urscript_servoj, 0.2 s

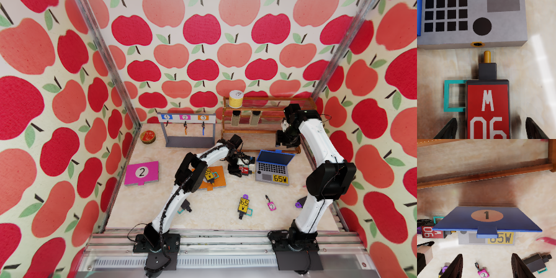R joints 1 108 111 -81 2 11, 392 -299 208, 20 -4 -98, -17 -99 0, 52. L joints -41 143 119 -50 26 57, 362 -109 22, -10 -50 -86, -98 21 0, 71. Camera -131 77 889, 64 0 -77, -1 -100 0
servoj([0.0244, 1.8877, 1.9301, -1.4222, 0.0391, 0.1880]) # right
rq_move(116) # right
servoj([-0.7094, 2.4999, 2.0815, -0.8687, 0.4608, 1.0008]) # left
rq_move(65) # left

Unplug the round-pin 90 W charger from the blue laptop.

rq_move(115) # right
servoj([-0.7113, 2.5095, 2.0790, -0.8668, 0.4527, 0.9936]) # left
rq_move(66) # left
